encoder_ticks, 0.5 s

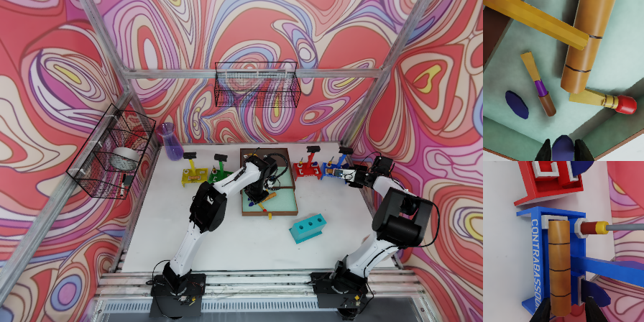R joints -27 104 67 -14 -30 -101, 444 -444 105, 73 19 -66, 69 -19 70, 28. L joints -44 132 118 -79 -1 8, 318 3 69, -4 4 -100, -77 -64 0, 17. Camera -122 58 885, 64 0 -77, -1 -100 -1
1738,3231,2815,1891,1705,898,28,1545,3553,3393,1151,2039,2134,17

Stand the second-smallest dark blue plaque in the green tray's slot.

1738,3231,2815,1891,1705,898,28,1581,3278,3069,1414,1998,2096,12
